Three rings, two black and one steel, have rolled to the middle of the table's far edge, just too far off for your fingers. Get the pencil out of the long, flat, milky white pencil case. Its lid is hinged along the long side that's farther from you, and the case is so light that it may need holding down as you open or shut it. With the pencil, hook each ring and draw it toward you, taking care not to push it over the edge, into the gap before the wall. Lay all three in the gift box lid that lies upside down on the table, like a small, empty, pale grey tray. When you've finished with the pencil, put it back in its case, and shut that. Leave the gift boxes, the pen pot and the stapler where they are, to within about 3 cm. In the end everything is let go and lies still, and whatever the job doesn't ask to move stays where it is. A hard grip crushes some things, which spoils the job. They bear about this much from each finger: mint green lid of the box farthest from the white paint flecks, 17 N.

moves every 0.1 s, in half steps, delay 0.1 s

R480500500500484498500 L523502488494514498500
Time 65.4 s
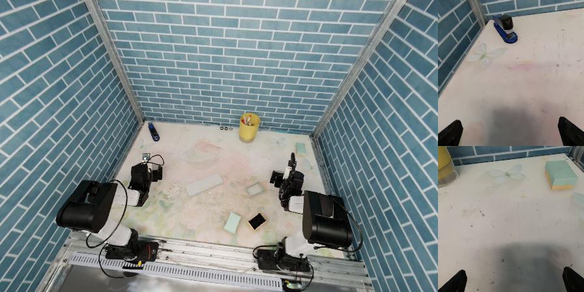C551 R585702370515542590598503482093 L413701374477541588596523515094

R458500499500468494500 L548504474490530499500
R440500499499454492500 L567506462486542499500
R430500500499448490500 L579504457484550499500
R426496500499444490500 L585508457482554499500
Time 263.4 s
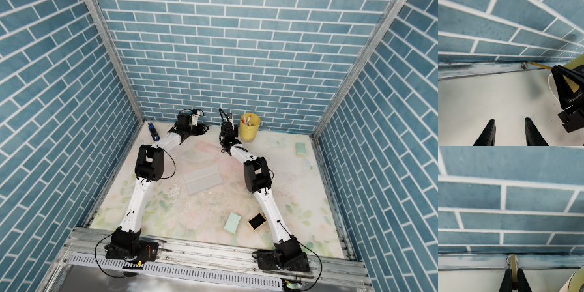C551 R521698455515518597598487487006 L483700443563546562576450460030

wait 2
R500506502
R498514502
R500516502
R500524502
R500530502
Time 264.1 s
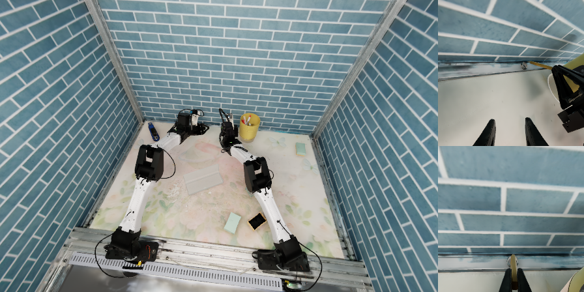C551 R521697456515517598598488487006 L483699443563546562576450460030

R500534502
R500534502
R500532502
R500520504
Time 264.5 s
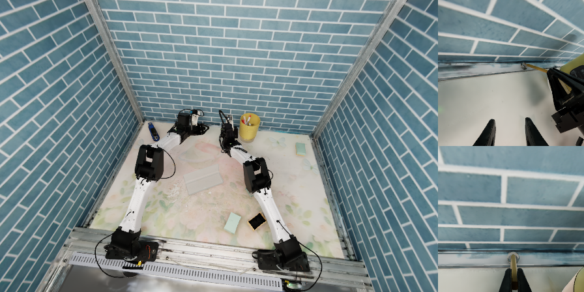C551 R521701456515517597598487487006 L483699443563546562576450460030

R500514504
R500506504
R500504502
R500504502
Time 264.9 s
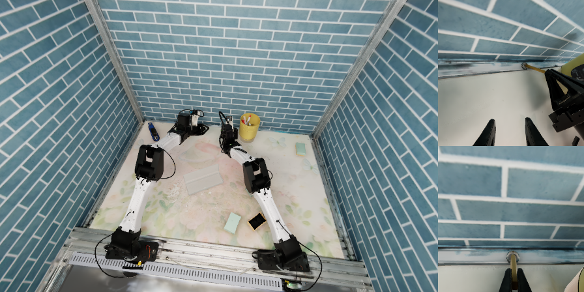C551 R521702456515518597598487488006 L483700442563546562576450460030

R500504502
R500504502
R500506502
R502504500
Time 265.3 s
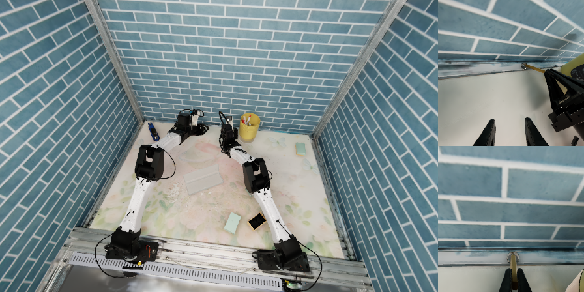C551 R521702456515517597598487487006 L483700442563546562576450460030

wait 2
R502504500
R502504500
hold
R498510502502498502495
R496516504504496504495
R493518507506494505495
R491518507506490505495
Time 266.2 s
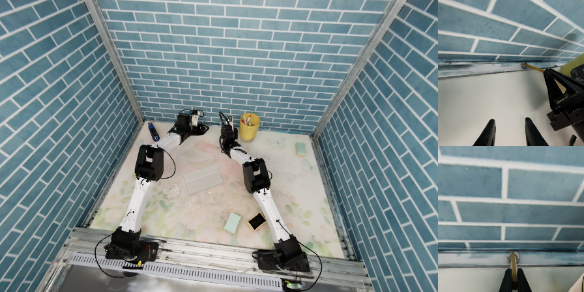C551 R521703456514515598599489488006 L483700442563546562576450460030

R487518507506488505495
R485518507508484505495
R482518505508484505495
R482518503508486503495
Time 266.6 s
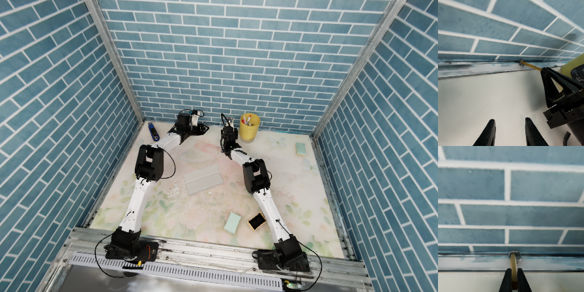C551 R520703458509510599599493492006 L483700442563546562576450460030

R486516501506488504495
R490514501506490504495
R492512501506490504495
R494508502504490504495
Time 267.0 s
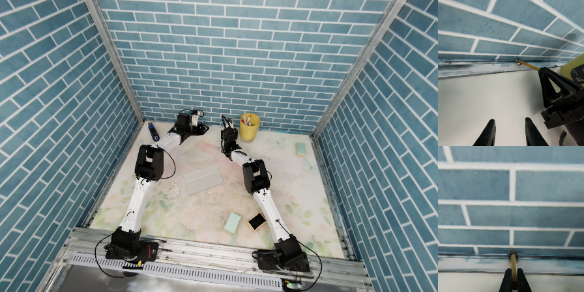C551 R519704458506507600600495494006 L483700442563546562576450460030

R492508503504490504495
R492508503502490502495
R494508502502490502495
R494508502502492502495
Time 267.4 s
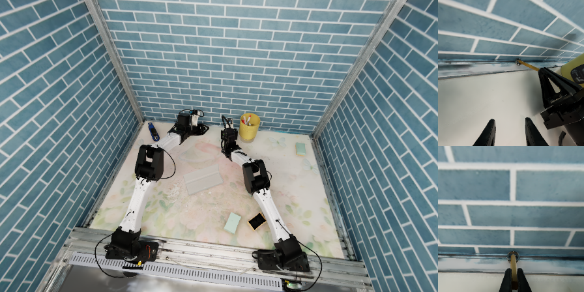C551 R519704458506506600600495494006 L483700442563546562576450460030

R494508502502492502495
R496508502502492502495
R496508502502492502495
R496508502502492502495
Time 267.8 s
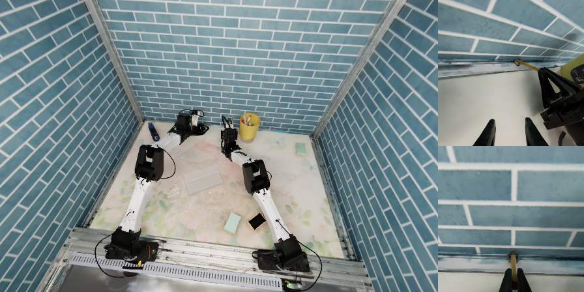C551 R519704458505506600600495495006 L483700442563546562576450460030

R496508502502494502495
R498508502502494502495
R498508502502494502495
R498508502
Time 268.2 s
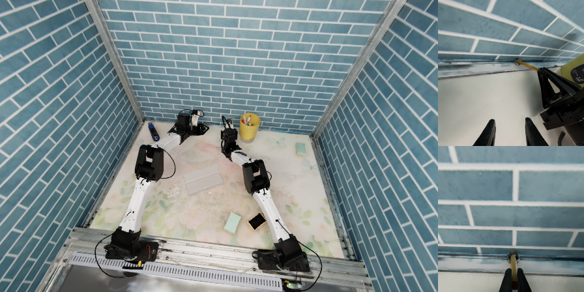C551 R518704458504505600600495496006 L483700442563546562576450460030

R498508502
R498508502
R500504502
R502498504500496500495
R504496504
R504492504
R504490504
R504488504
R504488504
R506488504
R504488504
R504488504
R506488504
R506488504
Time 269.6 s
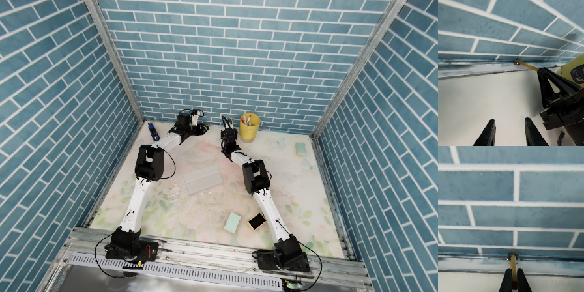C551 R518704458504505600600496497006 L483700442563546562576450460030

R506488504
R504488504
R504488504
R504488504
R506490504
R506488504
R506490504
R506486504
R506482504
R506478504
R506476504
R506476504
R506476504
R506476504
R506476504
R506476504
R506476504
R506476504
R506476504
R506476504
R506476504
R506476504
R506476504
R506476502
R506476502
R504476500
R504476500500500500495
R504476500
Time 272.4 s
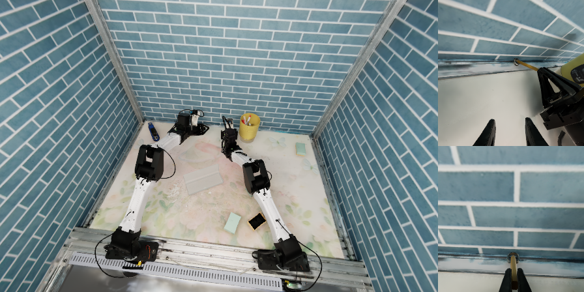C551 R518704458503505600600496497006 L483700442563546562576450460030

R504476500
R504476500
R504476500
R502476500
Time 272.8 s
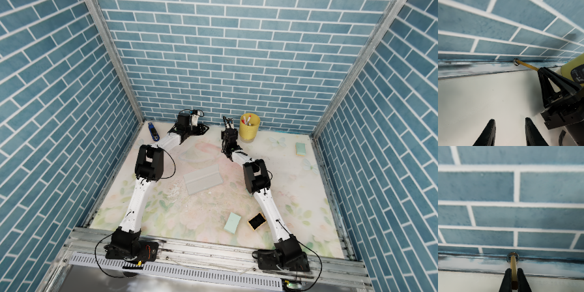C551 R518704458502505600600496499006 L483700442563546562576450460030

R500478500
R498480500
R498484500
R498488500
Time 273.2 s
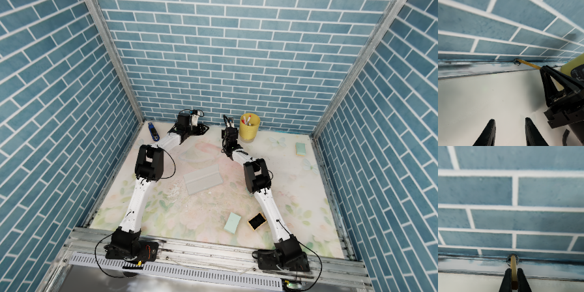C551 R519702458502506600600496498006 L483700442563546562576450460030

R498490500
R498490500
R498490500
R500490500
R500490500
R500490502
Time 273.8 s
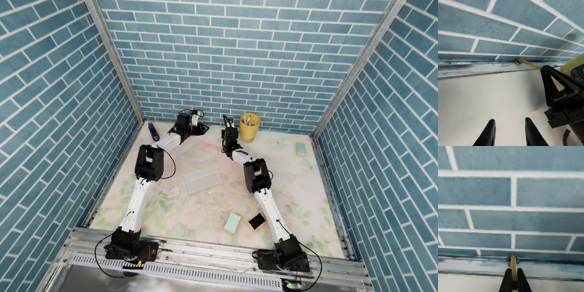C551 R519702458503506600600496498006 L483700442563546562576450460030

R500492502
R500492502
R498492502
R498492500
R498492502
R498492502
R498474500
R498456500
R498440498500502500495
R498430496500504500495
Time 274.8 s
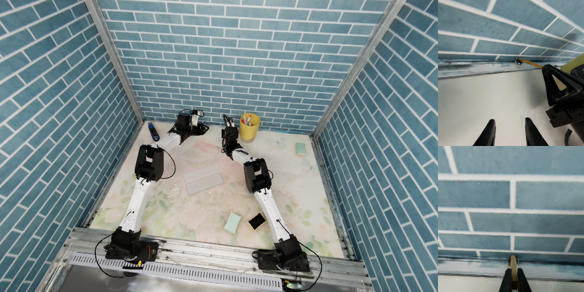C551 R519700458504505600600496497006 L483700442563546562576450460030

R497450490492508501495
R495476486486510501495
R491506483482512499495
R484534479476510500495
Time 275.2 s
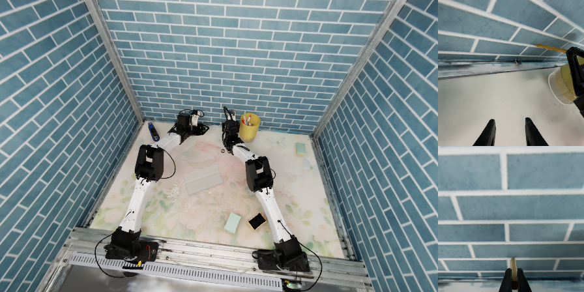C551 R521688458508503600600497492006 L483700442563546562576450460030

R484562477476508498495
R486574477476504498495
R492572481480502498495
R497574482482500497495
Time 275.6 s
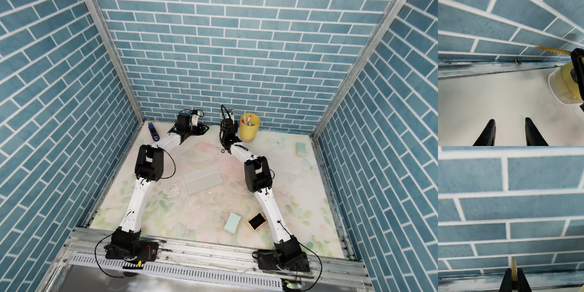C551 R519687456513507599599498487006 L483700442563546562576450460030

R495570484484500497495
R493566487486498497495
R493560489488498499495
R491560489490498499495
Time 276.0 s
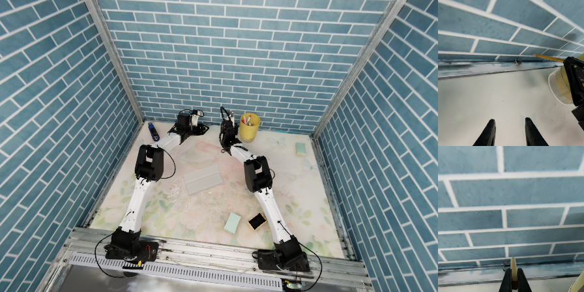C551 R520691455514510598599497486006 L483700442563546562576450460030

R491556489490498499495
R491552489490498497495
R491552489490498497495
R489552491490498497495
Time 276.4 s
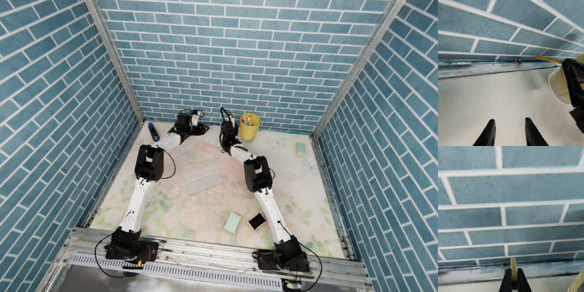C551 R520692455515510598599498486006 L483700442563546562576450460030

R489550491490496497495
R489550491488496497495
R489548491490496497495
R489538493492496499495
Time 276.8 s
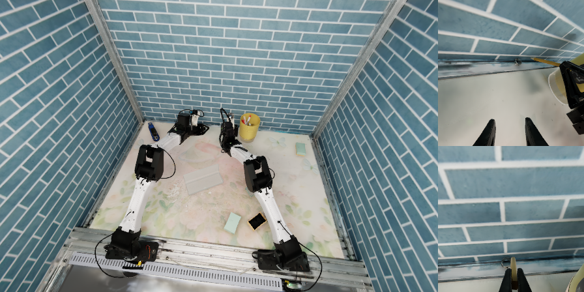C551 R520694455515511598599497486006 L483700442563546562576450460030

R492530497494498498495
R496520498
R500518500
R502518500
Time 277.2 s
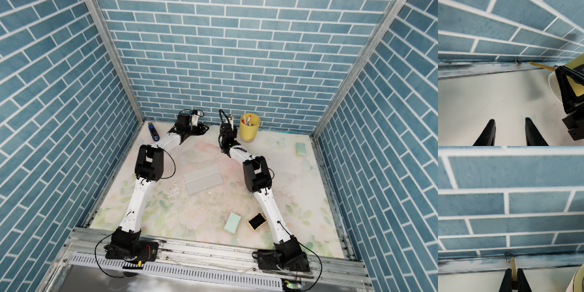C551 R519696454514513598599496487006 L483700442563546562576450460030

R502518500
R502516500
R502516500
R502514500
R502512500
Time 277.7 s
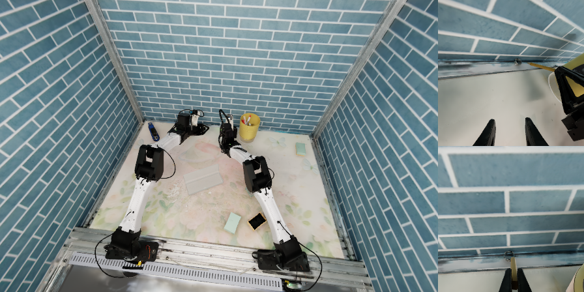C551 R519696454514513598599496487006 L483700442563546562576450460030

R502512500
R502510502
R502504502
hold
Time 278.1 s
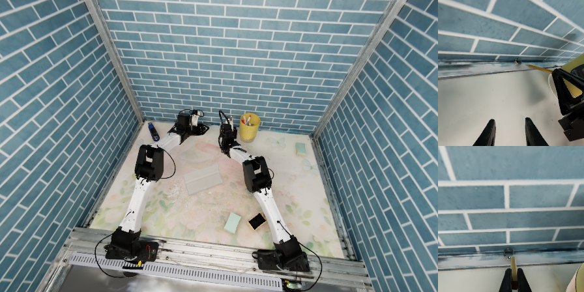C551 R519698454514514598599495487006 L483700442563546562576450460030

R502492502
R500488502
R502488502
R500488502
R502488502
R498494502
R496500504
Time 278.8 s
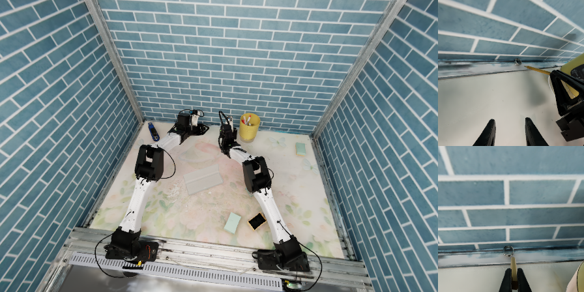C551 R519699454514515598599495487006 L483700442563546562576450460030

R492506505
R494512502
R494524500
R494526498
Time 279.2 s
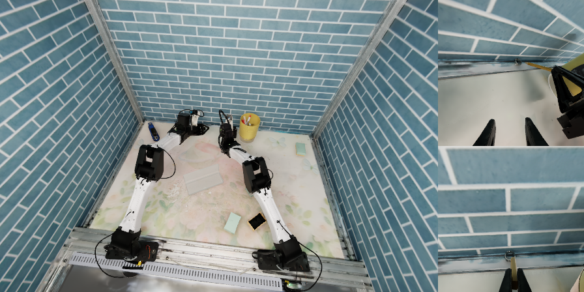C551 R518697455514513598599496487006 L483700442563546562576450460030

R494522498
R494516498
R494512498
R494510498
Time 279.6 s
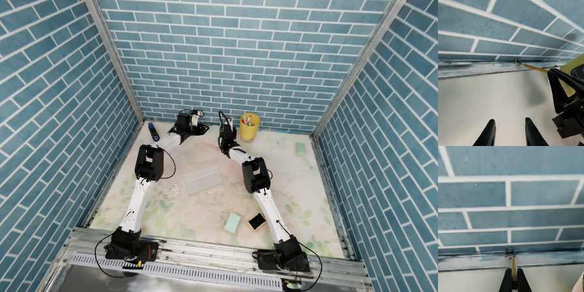C551 R518699455514513598599496487006 L483700442563546562576450460030

R496512496
R496514496
R496514496
R496514496
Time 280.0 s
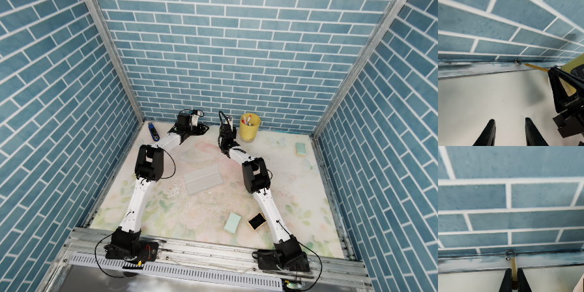C551 R518699455514513598599496487006 L483700442563546562576450460030

R496510496
R498504498
hold
R504498500
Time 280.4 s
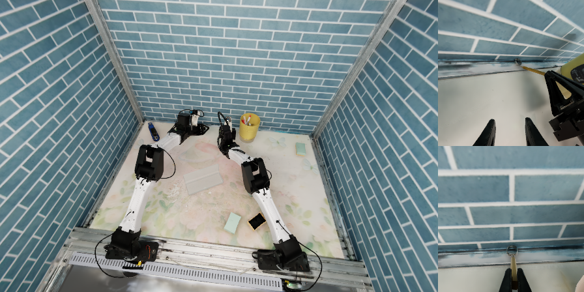C551 R517701454513514598599496487006 L483700442563546562576450460030

R504498500
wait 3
R506498502
R508498503
R510496505
R511496507
R509496507
R507494509
R505494508
R505496508
R504500506
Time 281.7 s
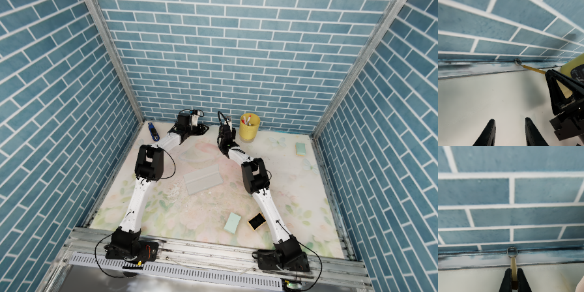C551 R517700455514514598599496487006 L483700442563546562576450460030

R504500506
R504500506
R504498506
R504498506
R504500504
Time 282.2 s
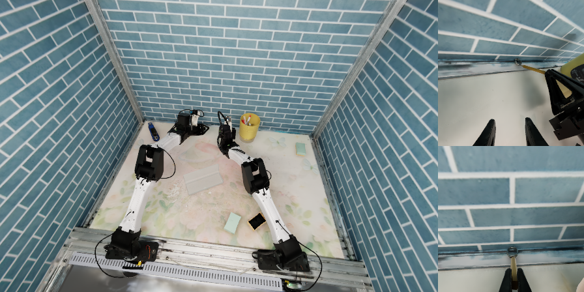C551 R517700455513514598599496487006 L483700442563546562576450460030

R504500504
hold
hold
hold
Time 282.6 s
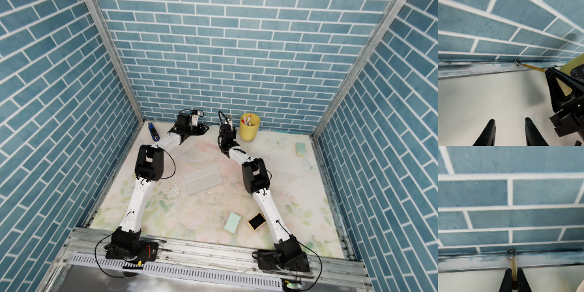C551 R518700456513514598599496487006 L483700442563546562576450460030

hold
R498484500502498502495
R498466500504498502495
R498448500506500504495
R500432500510500503495
R496430496510500503495
R491428493510500503495
R491430491510500503495
R491430489510500503495
R495434492510500505495
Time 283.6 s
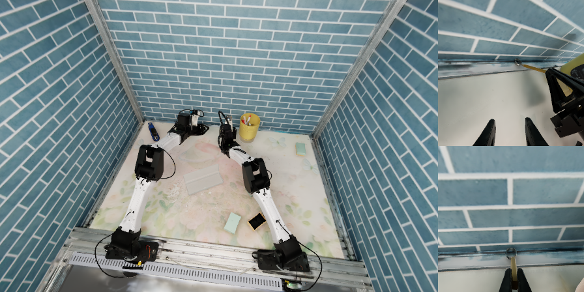C551 R518700455513515598599496487006 L483700442563546562576450460030

R496438494510500505495
R496448496510500503495
R496456498508500503495
R496458498508500503495
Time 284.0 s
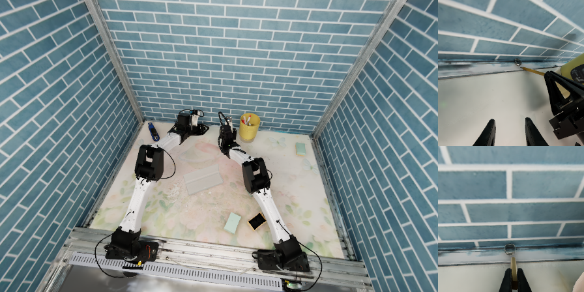C551 R518702455513516598599495488006 L483700442563546562576450460030

R496466496506500504495
R496472496506500504495
R496478496
R496484496504500502495
R496488496
R496494496
